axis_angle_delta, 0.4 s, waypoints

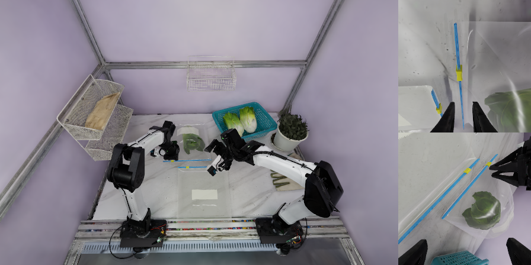R 287 -17 157, 36 55 -76, 42 63 65, 93. L 342 179 67, 8 -23 -97, 100 -1 8, 21. Camera -162 52 874, 65 0 -76, -1 -100 -1

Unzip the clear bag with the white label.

right position: 0.0 0.0 0.0; rotation: 0.78 0.44 0.44 0.1; gripper: 9.4
left position: -0.4 -0.8 -1.8; rotation: -0.33 0.28 0.90 1.8; gripper: 2.1
